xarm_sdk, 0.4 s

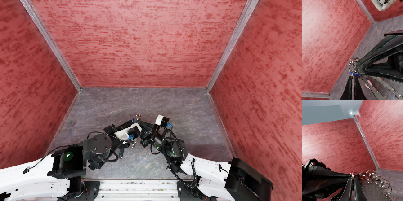R 209 -7 328, 52 74 42, 84 -36 -40, 2. L 206 28 331, 86 -45 -24, -47 -54 -70, 2. Camera -53 -61 798, 64 -1 -77, 0 -100 1
right.set_servo_cartesian([209.2, -6.8, 328.3, -43.8, -54.3, -75.1])
right.set_gripper_position(19)
left.set_servo_cartesian([206.2, 28.0, 331.5, -108.9, -42.5, -104.4])
left.set_gripper_position(20)

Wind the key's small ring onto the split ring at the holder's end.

right.set_servo_cartesian([197.5, -13.3, 342.1, -43.1, -52.6, -69.6])
right.set_gripper_position(0)
left.set_servo_cartesian([192.3, 21.5, 351.7, -91.5, -41.8, -127.1])
left.set_gripper_position(0)
